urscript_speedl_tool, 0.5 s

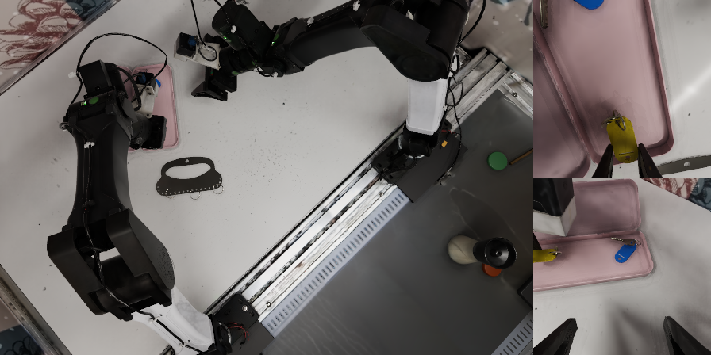R -151 714 343, -80 60 -1, 0 1 100, 82. L -250 734 211, 2 99 16, 99 0 -13, 23. Camera 770, 0 99 16, 100 0 0

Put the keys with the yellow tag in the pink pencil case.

speedl(in_tool([0.000, 0.000, 0.000, 0.00, 0.00, 0.00]), a=5) # right
rq_move(28) # right
speedl(in_tool([-0.002, 0.000, 0.008, 0.00, 0.00, 0.00]), a=5) # left
rq_move(225) # left
